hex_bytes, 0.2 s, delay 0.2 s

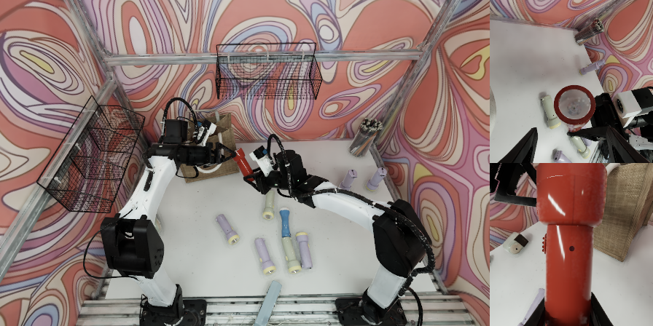R 1 677 482, -79 43 43, 56 25 79, 36. L -75 599 514, 81 47 35, 58 -71 -40, 71. Camera 882, -2 78 63, 100 2 0

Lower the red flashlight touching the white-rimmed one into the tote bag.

8047F57FF80B8097FCFFF80880D8E180380280C431
